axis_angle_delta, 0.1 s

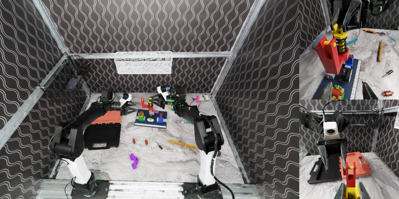R 454 -25 259, 8 100 0, 100 -8 -1, 20. L 420 84 218, 17 -93 -32, -98 -18 0, 46. Camera -82 -44 870, 66 4 -75, 3 -100 -3

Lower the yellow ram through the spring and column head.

right position: 0.0 0.0 0.0; rotation: -0.21 0.98 0.00 0.1; gripper: 0.0
left position: -0.6 0.1 -0.5; rotation: 0.89 0.20 0.40 2.1; gripper: 4.6
